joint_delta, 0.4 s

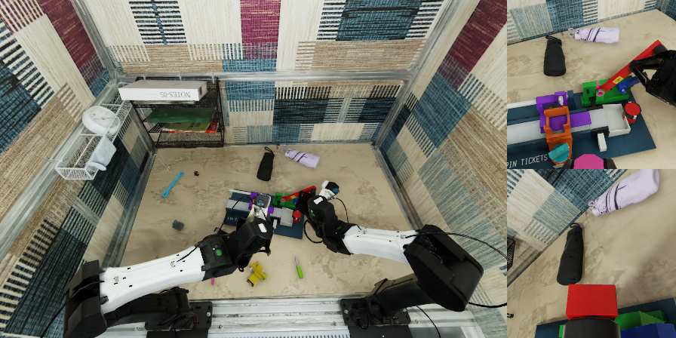R joints 39 84 32 28 28 59, 359 -118 134, 92 14 -37, -17 -71 -68, 16. L joints -67 65 46 -14 -36 -22, 229 37 218, 80 -37 -46, -42 -91 1, 18. Camera -109 69 863, 63 0 -78, -2 -100 -1

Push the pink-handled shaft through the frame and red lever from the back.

R509502497521520502495 L500500500500500500494
